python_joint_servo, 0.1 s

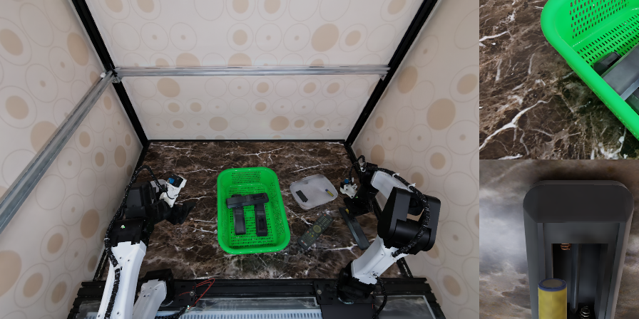R joints -20 101 67 -60 3 -31, 269 -412 57, -9 -3 -100, 19 -98 1, 9. L joints 7 45 44 -41 32 27, 248 245 223, 68 -46 -57, -56 -83 0, 72. Camera -129 65 881, 65 -1 -76, -1 -100 1
right.servo_j([-0.349, 1.756, 1.163, -1.042, 0.056, -0.537])
right.gripper.move(0.009)
left.servo_j([0.118, 0.794, 0.763, -0.720, 0.558, 0.468])
left.gripper.move(0.072)

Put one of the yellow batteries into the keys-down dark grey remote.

right.servo_j([-0.363, 1.719, 1.154, -1.045, 0.061, -0.556])
right.gripper.move(0.000)
left.gripper.move(0.073)
